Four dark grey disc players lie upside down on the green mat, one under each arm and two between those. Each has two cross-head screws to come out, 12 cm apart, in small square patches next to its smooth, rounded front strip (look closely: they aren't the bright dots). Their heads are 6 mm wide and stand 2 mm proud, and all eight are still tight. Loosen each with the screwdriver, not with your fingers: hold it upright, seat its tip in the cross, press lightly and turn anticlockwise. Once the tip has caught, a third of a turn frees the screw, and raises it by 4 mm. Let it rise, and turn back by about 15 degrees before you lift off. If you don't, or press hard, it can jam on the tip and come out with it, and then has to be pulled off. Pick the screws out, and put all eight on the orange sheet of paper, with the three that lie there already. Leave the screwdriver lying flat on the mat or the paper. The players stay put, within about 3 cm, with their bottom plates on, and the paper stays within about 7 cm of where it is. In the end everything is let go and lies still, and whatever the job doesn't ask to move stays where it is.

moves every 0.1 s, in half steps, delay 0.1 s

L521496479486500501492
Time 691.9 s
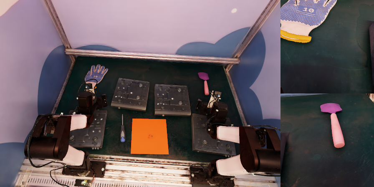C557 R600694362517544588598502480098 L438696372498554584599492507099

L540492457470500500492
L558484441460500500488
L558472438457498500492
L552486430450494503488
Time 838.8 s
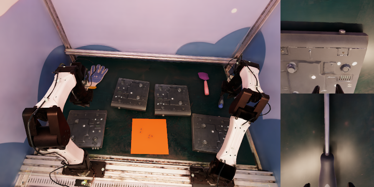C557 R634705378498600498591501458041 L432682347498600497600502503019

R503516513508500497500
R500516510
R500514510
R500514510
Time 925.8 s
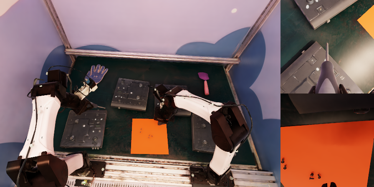C557 R528701329478597486597521492005 L441663339534589530574495433026

R502540509528448481500 L490518475454430480490
R502554509531460468500 L507512470447402467490
R505560514532466463500 L510508474442386461490
R507556520524480469500 L485512487449404476490
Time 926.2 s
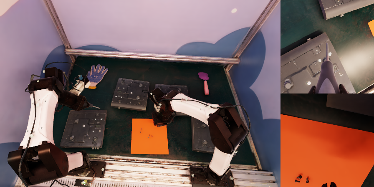C557 R527704328487599493598514516005 L438665339531591527590482460026

R510554520516490478500 L456516499455428491490
R512544519509496485500 L441522505461452502490
R509532515505498491500 L432528504463464508490
R505526514504498492500 L433528501463470511490
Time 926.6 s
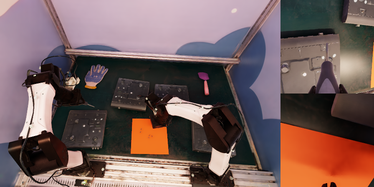C557 R528709329495600500597505522005 L428666344523595522597477499026

R506524511504498492500 L436524499466474511490
R507524510502498493515 L440526494465472517490
R508522507502500493515 L442528487462470519490
R508492507501500492509 L456528476463470521490
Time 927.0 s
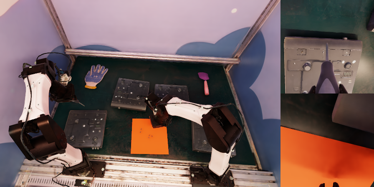C557 R528710330495600501597504523018 L416668349510598514598488513026

R506458505501500492500 L468530469465470520490
R504430505 L480528460468472517490
R505420509 L491522462473478511490
R512420509 L503518468478486504490
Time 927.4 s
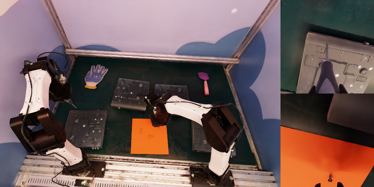C557 R528705330499600500597501523018 L410671348498600506597500526026

R527430512 L510516470482492499490
R535438519 L514516472482494496490
R556450533504502502500 L516516472484496495490
R569458543 L516516472484498495490
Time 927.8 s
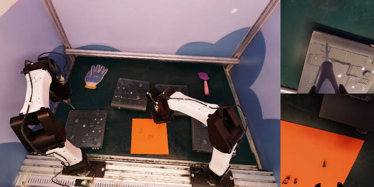C557 R532700332500600499597501523018 L409671348496600505596502529026

R565462546 L516514475485498494490
R567466544 L511512479489498496490
R567468544 L508510484490500497490
R567468544504496502500 L505508491
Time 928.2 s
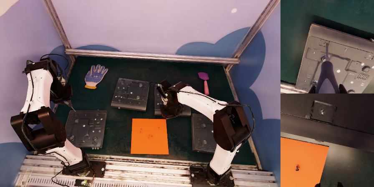C557 R544698339499600499598501520018 L411672345498600500595502530026

R569464548504496502500 L502504496
R566464550507496502500
R562468548506494501500
R543474533503494500500
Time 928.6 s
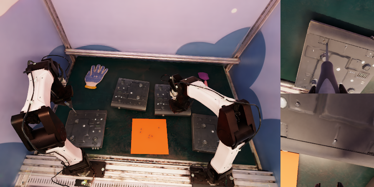C557 R556696347499600500598501519018 L411673344498600498596502529026

R536478528503494500500
R533484523
R533488523
R530490522
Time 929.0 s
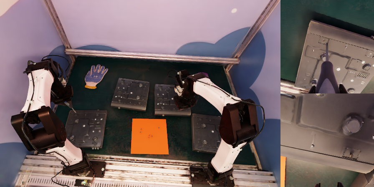C557 R561694350498600502598501521018 L411673344498600498596502529026

R523492520
R519492515
R518492517
R518490517
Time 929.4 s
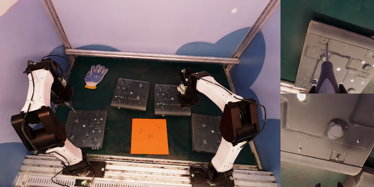C557 R565694352498600502598501521018 L411673344498600498596502529026

R518490517
R515492513
R510492510
R506494508
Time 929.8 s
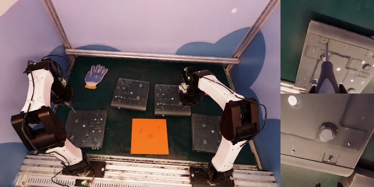C557 R567693354498600502598501522018 L411673344498600498596502529026

R505494506
R503492508
R503492508
R503492508
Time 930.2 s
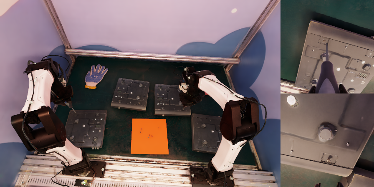C557 R567693354498600501598501522018 L411673344498600498596502529026

R504494505
hold
hold
hold
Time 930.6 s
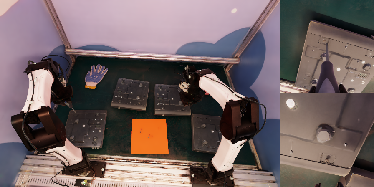C557 R567692355498600501598501522018 L411673344498600498596502529026

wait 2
L499504498
L495510496
L492514493
L492512496
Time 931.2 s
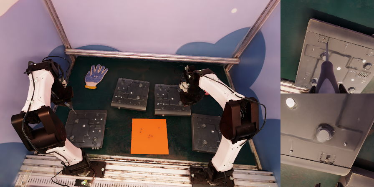C557 R567692355498600501598501522018 L411674343499600496596502528026

L490504500
L491498505507498502490
L494494505507498502490
L495494504506498501490
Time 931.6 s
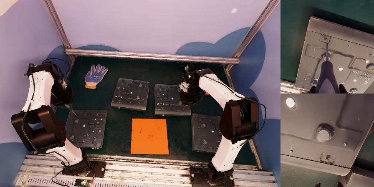C557 R567692355498600501598501522018 L411676343499600496596502528026

L497492502
L497492502
L498492504
L500492503
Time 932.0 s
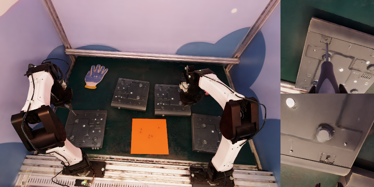C557 R567692355498600501598501522018 L410676343499600496596502529026

L500492503
L498492501
L498494501
L498496501
hold
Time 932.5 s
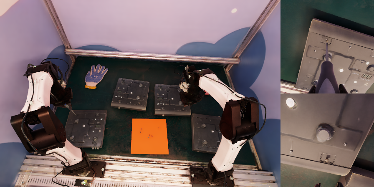C557 R567692355498600501598501522018 L410675343499600498596502529026

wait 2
L500502503
L500506503497500500490
L500510503
L500514503494500499490
L500518503493500498490
L501522502492500496490
L501526502489500496490
L501528502489500496490
L500530503488500494490
L501532502486500495490
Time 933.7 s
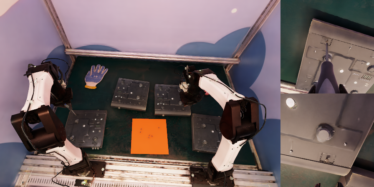C557 R567692355498600501598501522018 L410676343499600497596502529026

L500500500500500500490
hold
hold
hold
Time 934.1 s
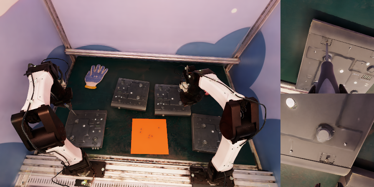C557 R567692355498600501598501522018 L410676344499600497596502529026

hold
hold
L502504493497514500490
L504506492497528500490
L502508493499540498490
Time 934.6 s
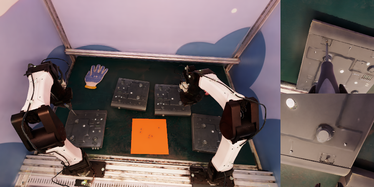C557 R567692355498600501598501522018 L410676343499600497596502527026

L501512494499546498490
L499514496497548500490
L500516497497550500490
L500518497494550499490
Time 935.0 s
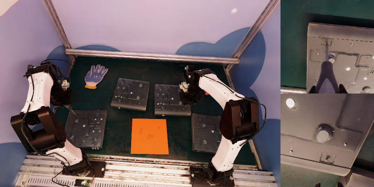C557 R567692355498600501598501522018 L410676343498600499600502504026

L499518496494550499490
L500518497494550499490
L500516497494552499490
L500518497493534498490
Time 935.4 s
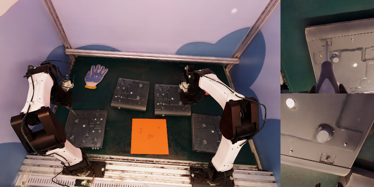C557 R567692355498600501598501522019 L410676343497600500599502483026

L501520494492516496490
L501520494492496496490
L504522495492484496490
L504522495492476496490
